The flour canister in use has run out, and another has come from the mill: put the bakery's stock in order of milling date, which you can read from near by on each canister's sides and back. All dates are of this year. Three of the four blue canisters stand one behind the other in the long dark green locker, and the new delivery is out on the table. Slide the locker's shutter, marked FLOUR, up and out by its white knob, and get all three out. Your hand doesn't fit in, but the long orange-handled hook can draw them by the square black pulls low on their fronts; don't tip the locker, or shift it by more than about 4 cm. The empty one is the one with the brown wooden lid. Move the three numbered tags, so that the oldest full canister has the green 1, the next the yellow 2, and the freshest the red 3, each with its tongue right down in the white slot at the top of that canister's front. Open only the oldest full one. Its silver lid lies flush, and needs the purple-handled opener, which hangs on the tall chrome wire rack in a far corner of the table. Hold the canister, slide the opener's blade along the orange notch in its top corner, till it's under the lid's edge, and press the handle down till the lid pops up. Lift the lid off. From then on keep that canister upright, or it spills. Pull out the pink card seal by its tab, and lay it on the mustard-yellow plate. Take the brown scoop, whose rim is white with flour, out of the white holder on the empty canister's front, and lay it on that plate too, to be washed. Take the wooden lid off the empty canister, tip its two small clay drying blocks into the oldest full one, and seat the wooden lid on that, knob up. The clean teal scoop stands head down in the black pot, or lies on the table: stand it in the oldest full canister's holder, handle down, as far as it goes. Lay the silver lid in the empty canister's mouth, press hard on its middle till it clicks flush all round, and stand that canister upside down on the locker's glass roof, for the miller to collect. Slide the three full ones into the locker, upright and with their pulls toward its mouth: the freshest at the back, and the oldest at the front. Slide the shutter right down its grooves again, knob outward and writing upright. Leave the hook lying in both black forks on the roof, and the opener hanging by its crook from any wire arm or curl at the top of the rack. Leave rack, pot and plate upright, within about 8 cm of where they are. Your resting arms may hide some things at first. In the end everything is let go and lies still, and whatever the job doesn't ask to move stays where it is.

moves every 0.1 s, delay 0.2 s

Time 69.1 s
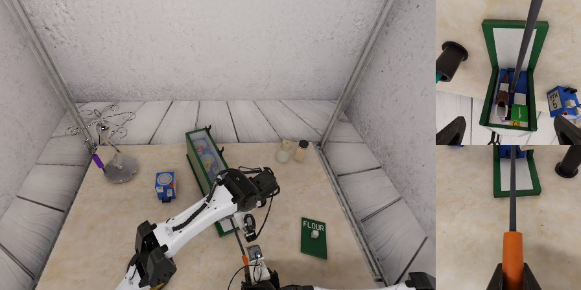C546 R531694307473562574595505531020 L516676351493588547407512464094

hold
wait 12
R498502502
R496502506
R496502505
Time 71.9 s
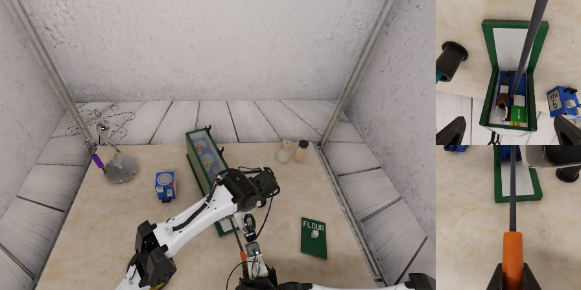C546 R530694308472561574595505531020 L516676352493588547407512464094

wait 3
R501503497499501500490
R501505495499503500490
R499509494500504501490
R499512496501504502490
R498513499502503503490
R497514502502502504490
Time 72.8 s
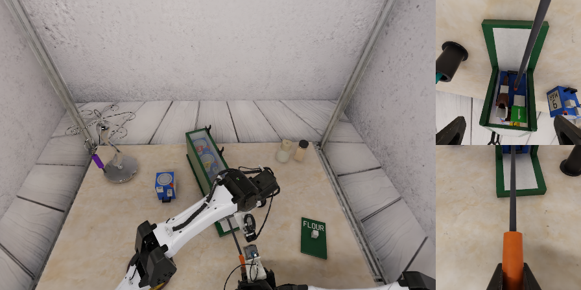C546 R528698306473564572595505531020 L516676352493588547407512464094

R497514502503502503490
R497513502503501503490
R499509502503501502490
R501505502503501501490
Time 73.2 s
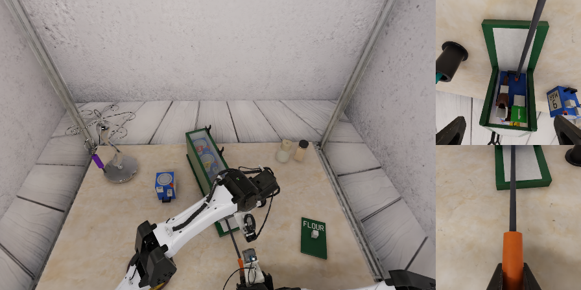C546 R528703306473564572595506530020 L516676352493588547407512464094

R504503501
R505502500501501498490
R508500497500502497490
R509499494499502496490
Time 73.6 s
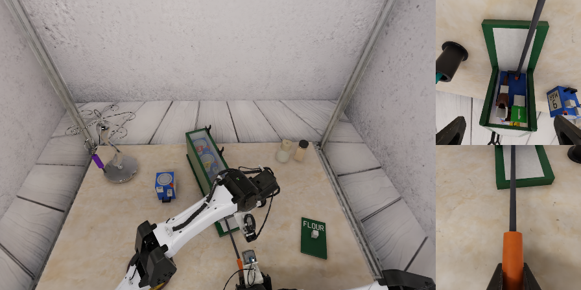C546 R528705306472562573595508530020 L516676352493588547407512464094

R510497492498503496490
R511496492497503495490
R511495492497503496490
R511495491497503496490
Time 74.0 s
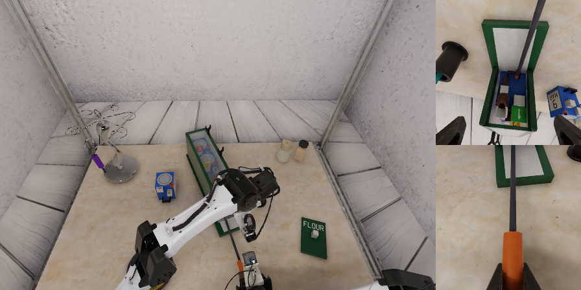C546 R528704304473563573595508529020 L516676352493588547407512464094

R511495490497503496490
R510495490496503496490
R510494490496503496490
R511494490496503496490
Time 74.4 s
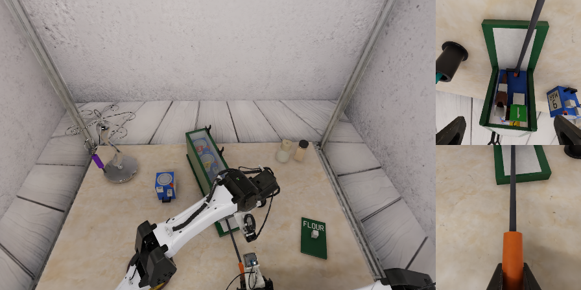C546 R529702302475565571596507527020 L516676352493588547407512464094

R511494489496503496490
R512494489496503495490
R512493489495503495490
R512493489495503495490
